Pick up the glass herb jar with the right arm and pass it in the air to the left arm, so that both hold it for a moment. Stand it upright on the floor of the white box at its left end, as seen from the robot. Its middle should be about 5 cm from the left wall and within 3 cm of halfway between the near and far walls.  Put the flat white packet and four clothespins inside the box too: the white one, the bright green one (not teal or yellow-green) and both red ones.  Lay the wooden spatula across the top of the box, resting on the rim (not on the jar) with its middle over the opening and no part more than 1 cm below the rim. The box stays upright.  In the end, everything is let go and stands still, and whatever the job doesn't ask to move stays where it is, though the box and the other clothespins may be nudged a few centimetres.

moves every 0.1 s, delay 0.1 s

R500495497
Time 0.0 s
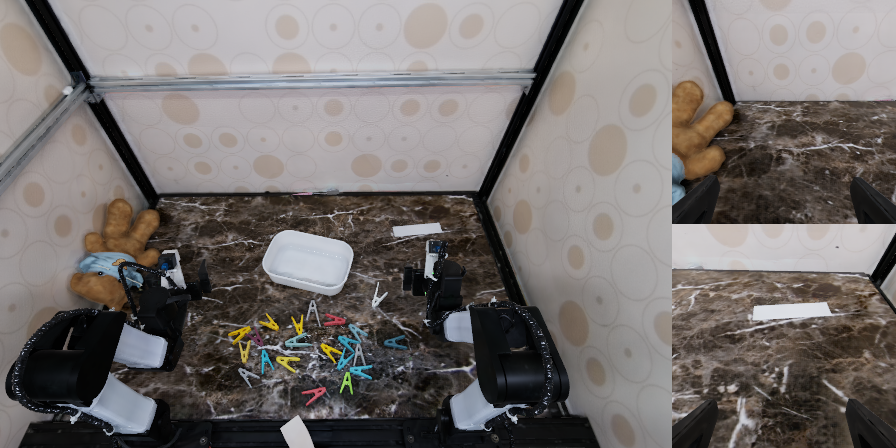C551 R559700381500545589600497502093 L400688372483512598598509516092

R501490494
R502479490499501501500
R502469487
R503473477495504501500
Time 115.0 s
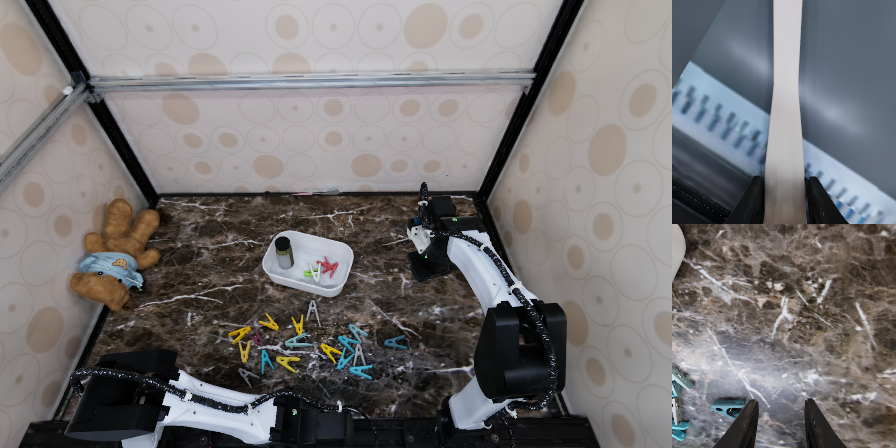C551 R551688367492597525595500530035 L492720266523593473418504442031

L497502502
L494492502
L490481502
L491467502
L494454502
L502449508500496498500
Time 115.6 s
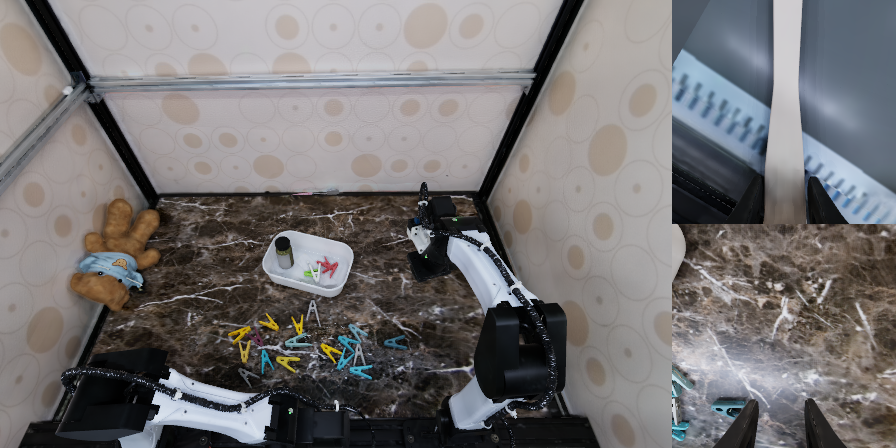C551 R551688367492597525595500530035 L489717267520595475418502442031

L509447514499492497500
L508457527499485497500
L506466537499479498500
L505473543499475499500
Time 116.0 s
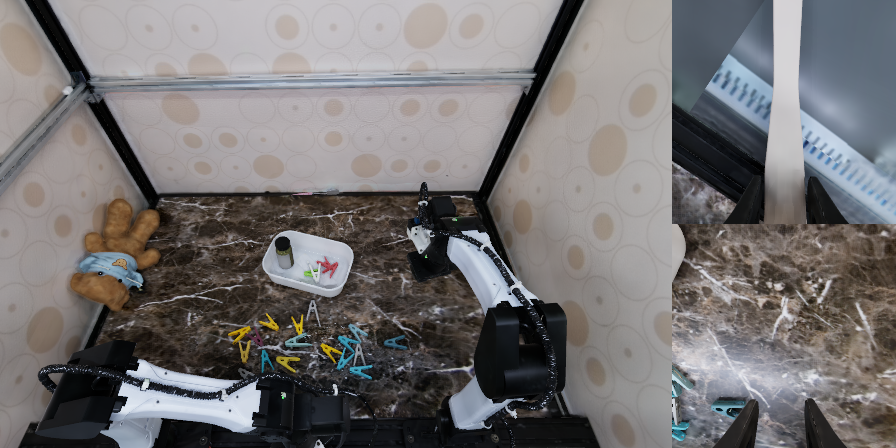C551 R551688367492597525595500530035 L490705274523595477425503434031

L506475544499474498500
L508475544500473496500
L508476545500473495500
L509476546500472494500
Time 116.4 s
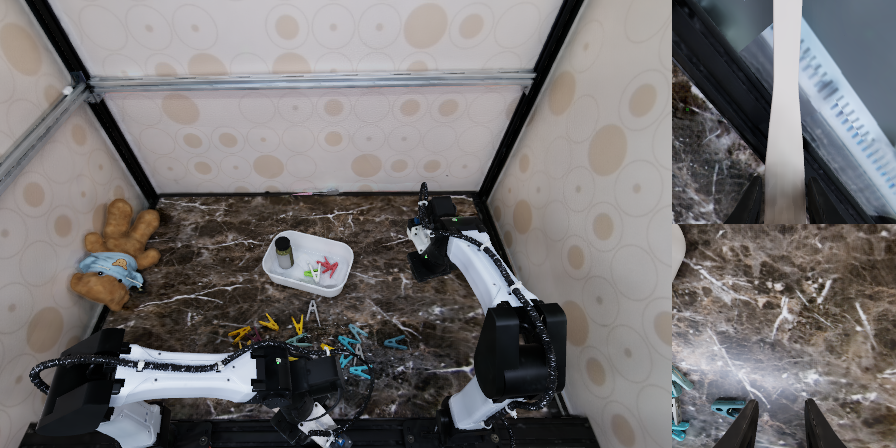C551 R551688366492597525595500530035 L489704286525595483441501419031

L510476547500472494500
L510475548501472494500
L511474549501472494500
L510476549501472494500
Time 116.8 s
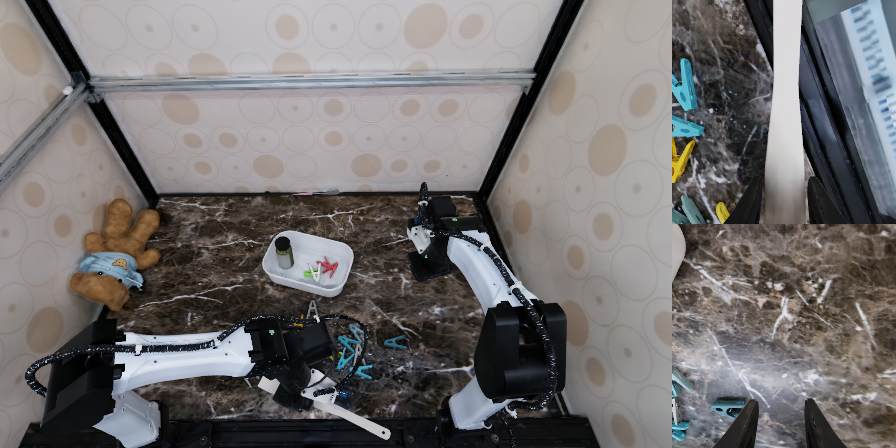C551 R551688366492597525595500530035 L488701302530595492469502405031

L508478550501472495500
L507482549501472496500
L507483549501472497500
L507484550501471497500
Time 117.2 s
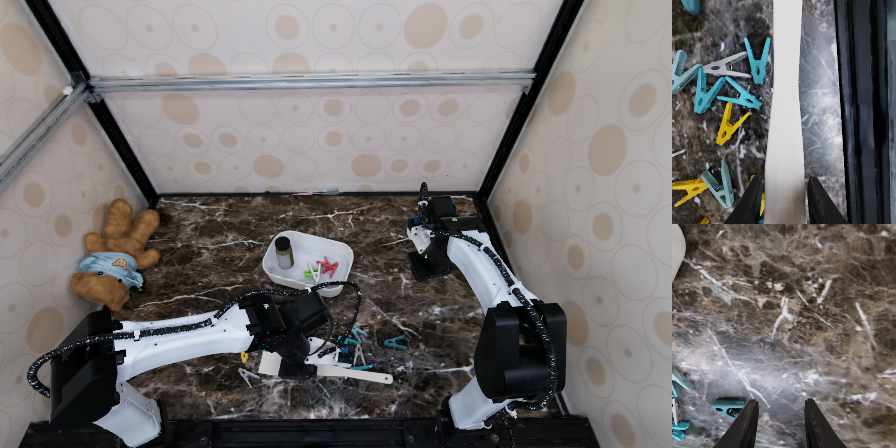C551 R551688366492597525595500530035 L488699315532595501492503400031

L506483551501471496500
L505483551501471496500
L505483551501471496500
L505482550502471496500
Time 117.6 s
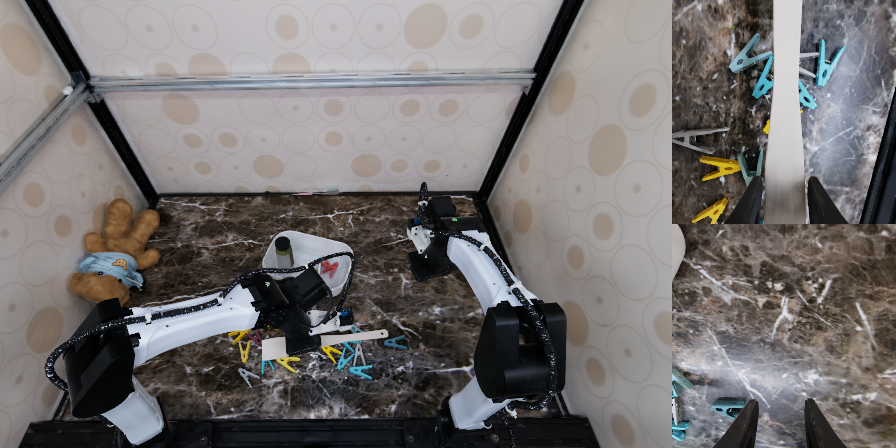C551 R551688366492597524595500530035 L487697331530595510523504403031

L504482550502471496500
L503483550502471497500
L502483551502470497500
L501483551502470497500
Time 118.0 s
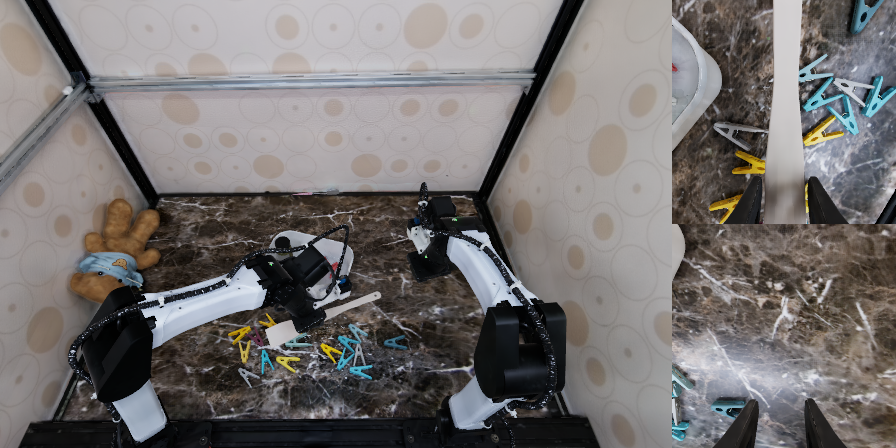C551 R551688366492597524595500530035 L487696343527595518545504411031

L500483551501470497500
L499483552502470497500
L498484552502470497500
L497485551502470498500
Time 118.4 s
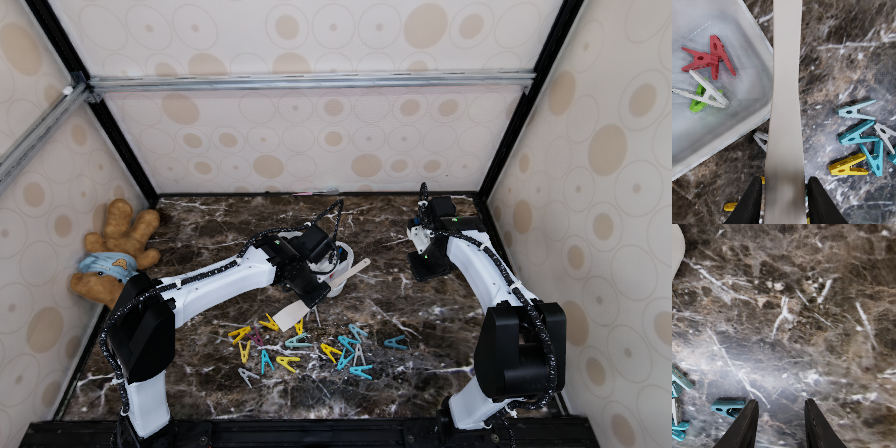C551 R551688366492597524595500530035 L487694358521594525570504428031

L496485551502470498500
L497486552502469498500
L496487551502469498500
L498495548501472499500
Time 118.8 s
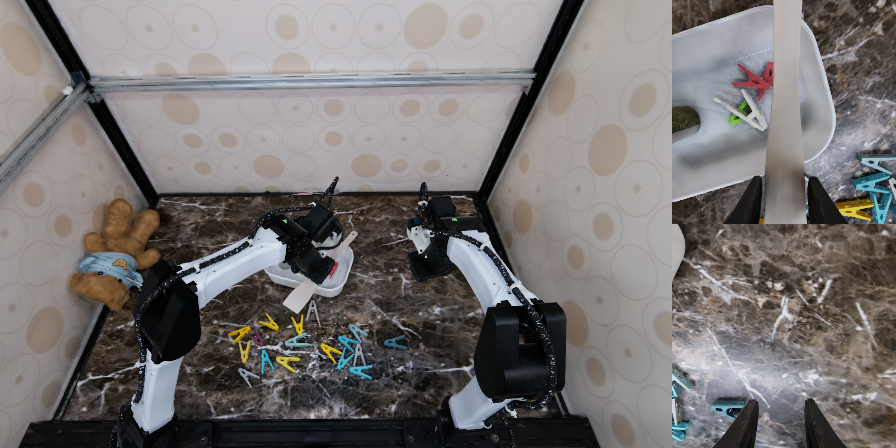C551 R551688366492597524595500530035 L487692373514594531586504450031

L498502542501476499500
L497504530501482500500
L495508518501487500500
L496507512502492499500
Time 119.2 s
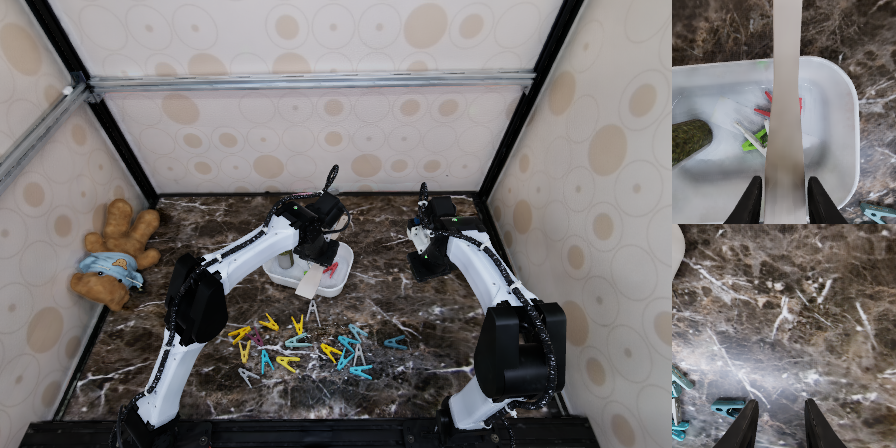C551 R551688366492597524595500530035 L488697382507595531594504465031

L498506511503494498500
L499508511503495498500
L499504512504496498500
L499502511504496498500
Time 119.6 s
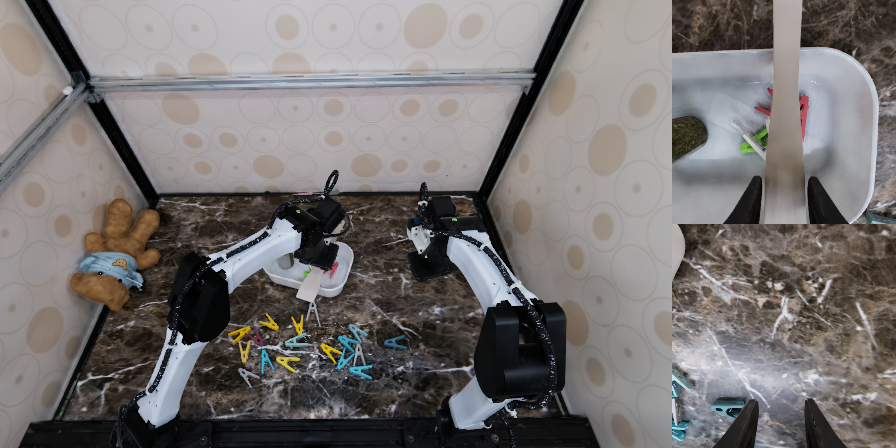C551 R551688366492597524595500530035 L487701382507595531594504467031

L498503510504496498500
L498503509504496498500
L498501509504497498500
L496501506503497498500
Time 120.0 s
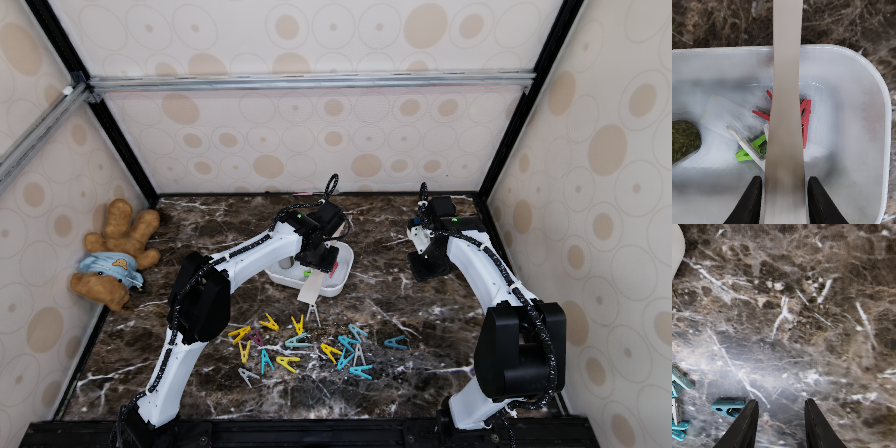C551 R551689366492597524595500530035 L487704382507594532594504467031

L495499505502497499500
L496499505502497499500
L496499505501497499500
L495499505501497499521
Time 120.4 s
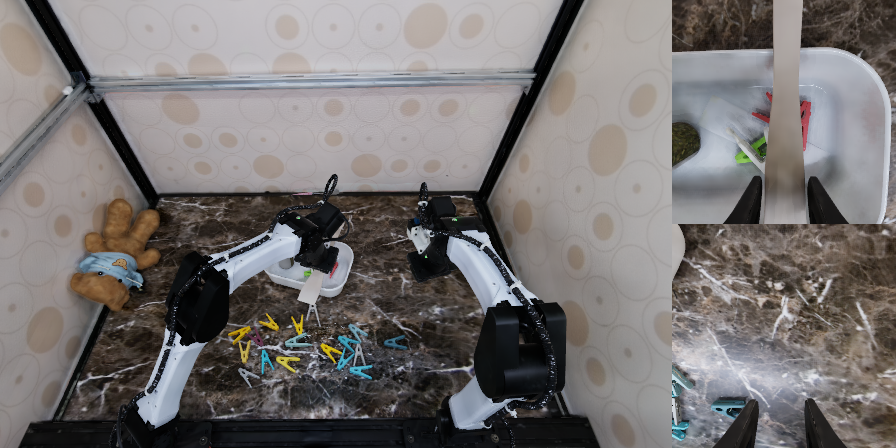C551 R551689366492597524595500530035 L487704382508594533595504468031

L495499505501497500521
L496498505501497499514
L499493507502497498500
L500493506502498499500
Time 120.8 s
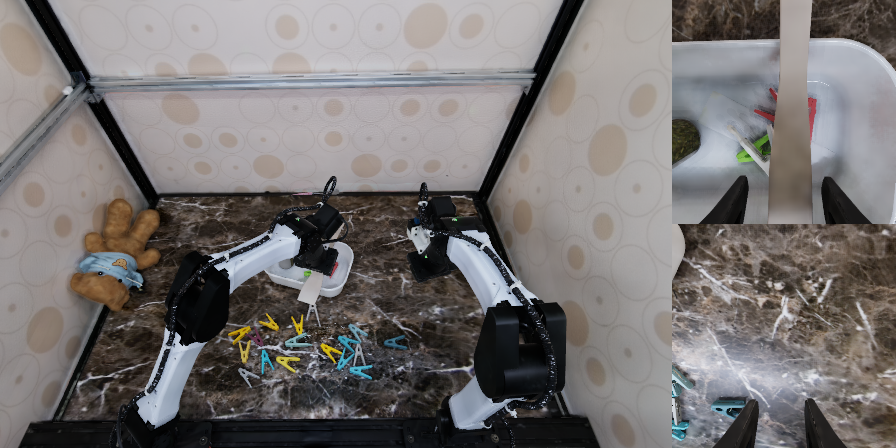C551 R551689366492597524595500530035 L486705382507594532595504469051

L501493505
L502493504
L502494503
L501496502
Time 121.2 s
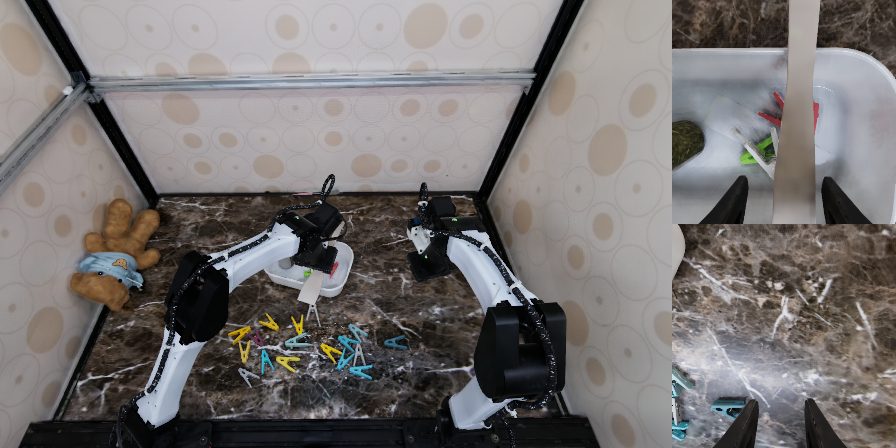C551 R551689366492597524595500530035 L486704383507594533595504470051

L501498501
hold
hold
hold
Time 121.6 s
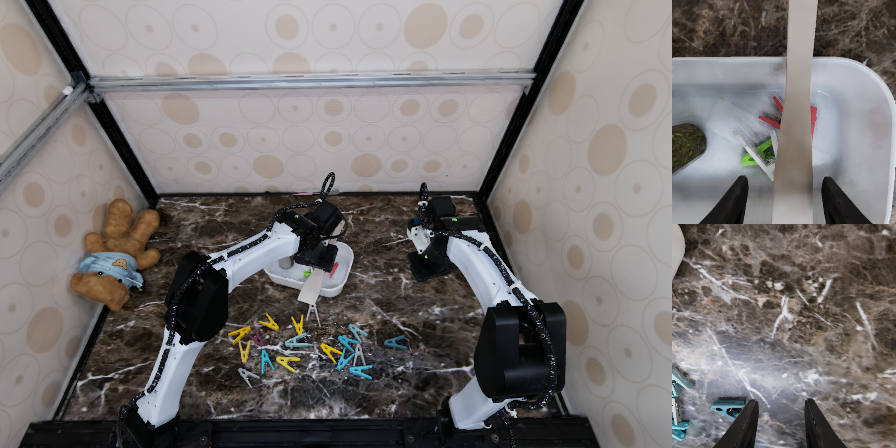C551 R551689366492597524595500530035 L486703384507594534595503470051

L500501498
L500501498
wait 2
L498492497
L497483496
L494473492
L492464488
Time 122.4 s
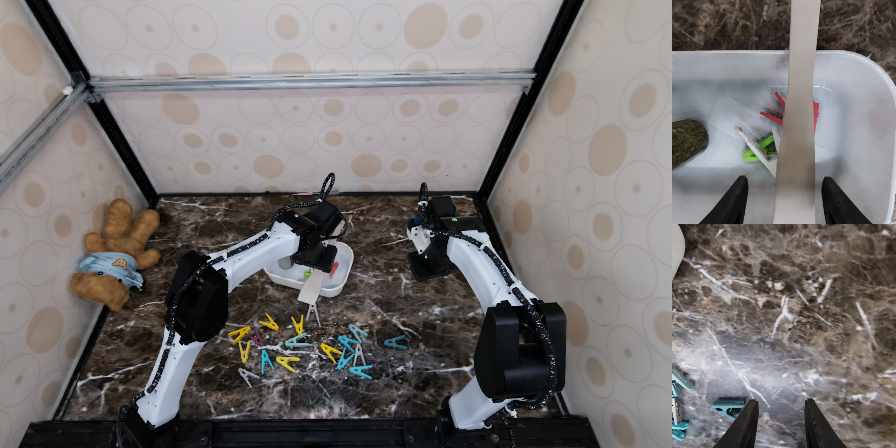C551 R551689366492597524595500530035 L486703383506594533595504470051

L486461481
L482459476502500498500
L478465471
L477472469
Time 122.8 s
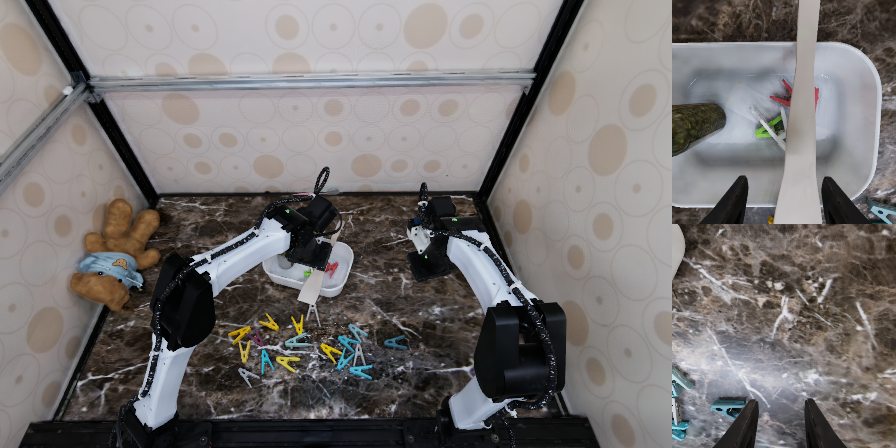C551 R551689366492597524595500530035 L482694378506594533595504470051

L478478470
L480481474
L484483479
L487485482
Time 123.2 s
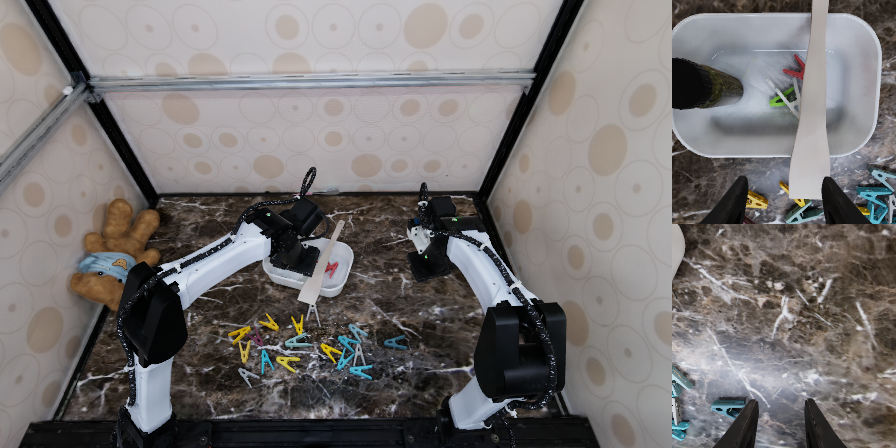C551 R551689366492597524595500530035 L474687370506594533596504471051

L489487484
L490489485
L491490486
L492491487
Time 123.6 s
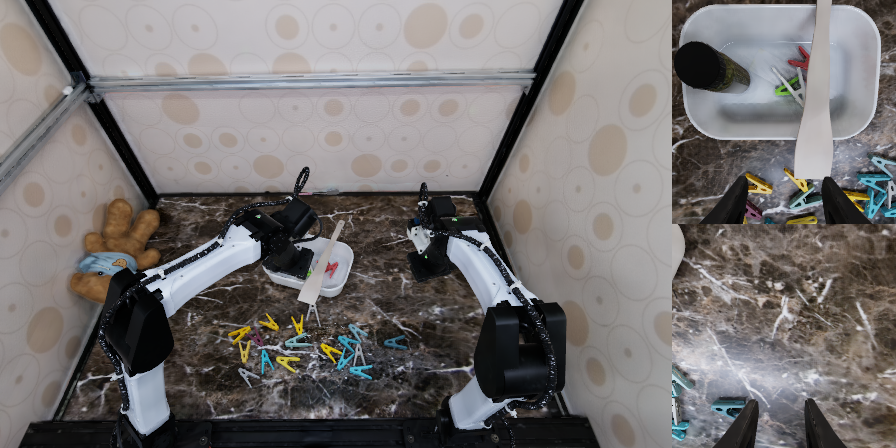C551 R551689366492597524595500530035 L472684367506594534596504471051

L491490486
L491489485
L493491487
L495492491
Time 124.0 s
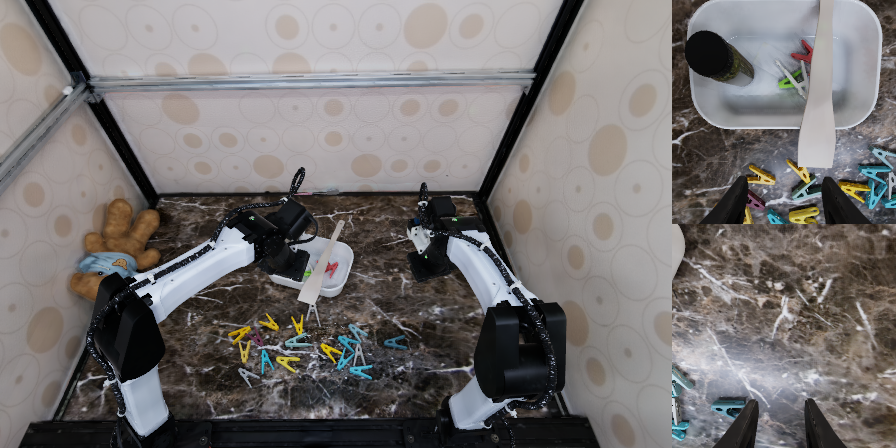C551 R551689366492597524595500530035 L470682364506594534596504471051

L497495493
L498497494
L498497494
L498497494
L498497495
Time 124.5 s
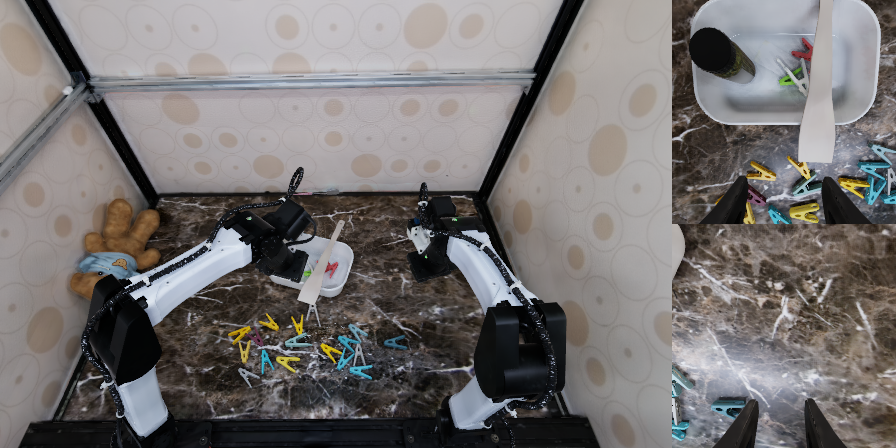C551 R551689366492597524595500530035 L469682363506594533596504471051

L499497497
L500498499
hold
hold
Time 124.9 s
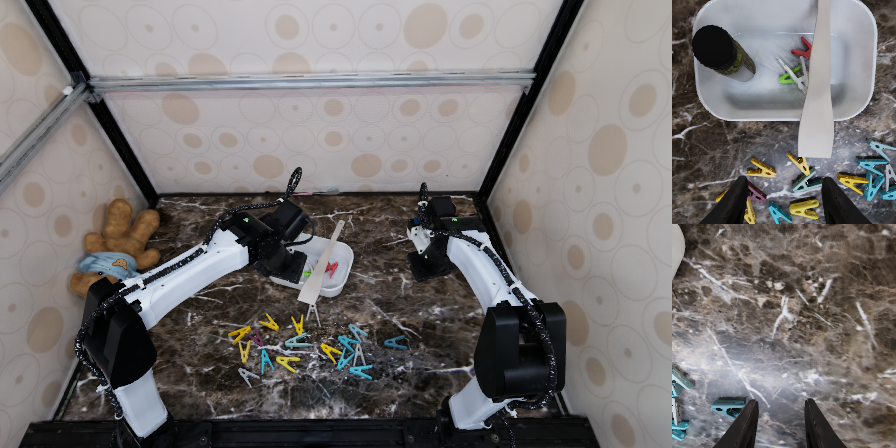C551 R551689366492597524595500530035 L469681362507594534596503471051

hold
hold
hold
hold
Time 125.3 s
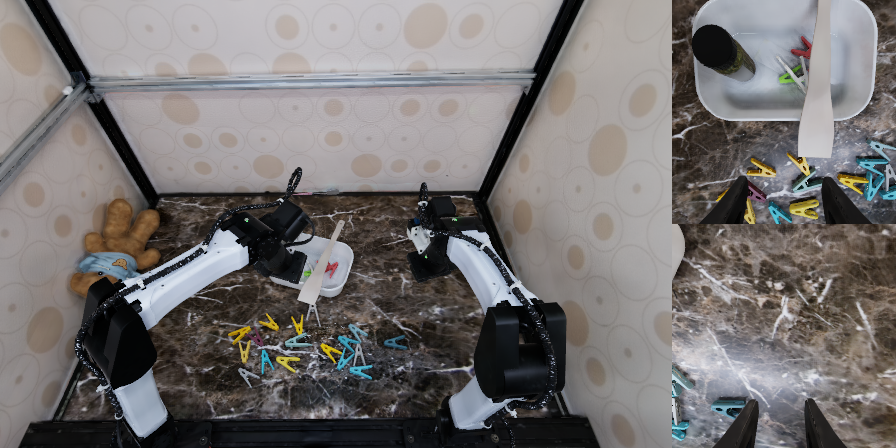C551 R551689366492597524595500530035 L469681362507594534596503471051

hold
hold
hold
hold
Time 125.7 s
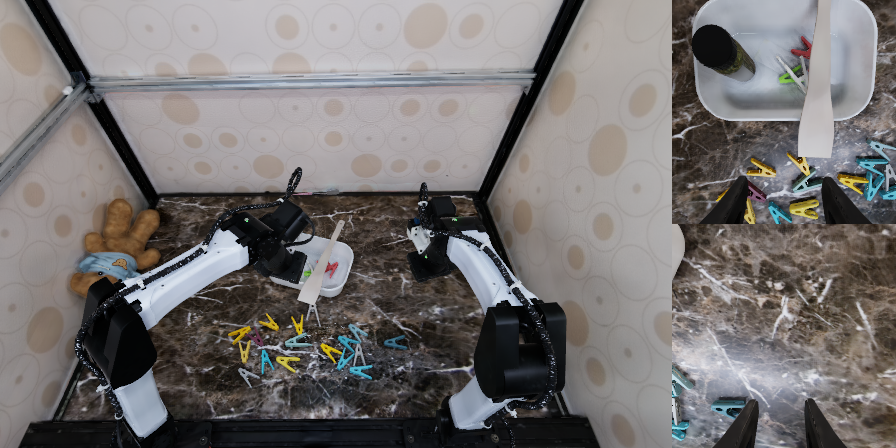C551 R551689366492597524595500530035 L469681362507594534596503471051

hold
hold
hold
hold
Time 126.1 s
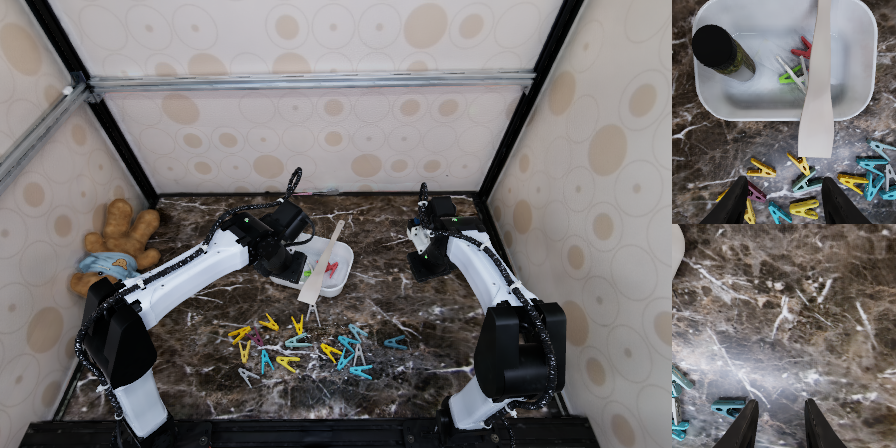C551 R551689366492597524595500530035 L469681362507594534596503471051

done
